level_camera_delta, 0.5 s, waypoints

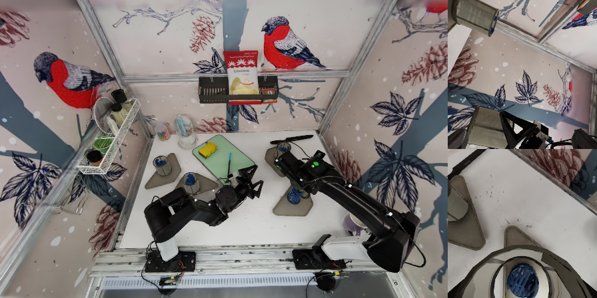R 327 651 397, 49 70 52, 72 1 -69, 76. L 133 671 418, 72 -9 68, -35 -90 25, 88. Camera 880, -2 76 65, 100 2 0

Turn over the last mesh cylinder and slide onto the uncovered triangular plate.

R497568500502502502494 L500500500500500500501
